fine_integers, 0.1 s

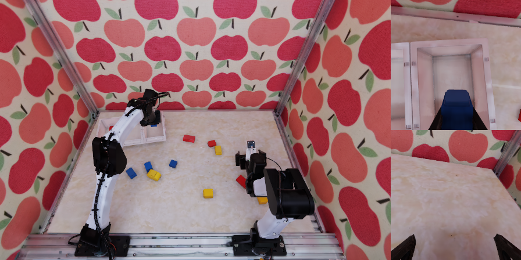R 387 -326 70, 93 -12 -36, -6 -98 18, 94. L 567 168 110, 48 4 -88, 9 -100 0, 31. Camera -132 -66 873, 64 1 -77, 0 -100 -1
38705,-32567,7047,24490,723,16603,9400,56713,16755,11009,-30236,-1375,-7694,3083

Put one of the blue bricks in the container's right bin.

38704,-32566,7045,24492,719,16602,9400,58265,17233,8361,-29878,-2288,-7864,1456
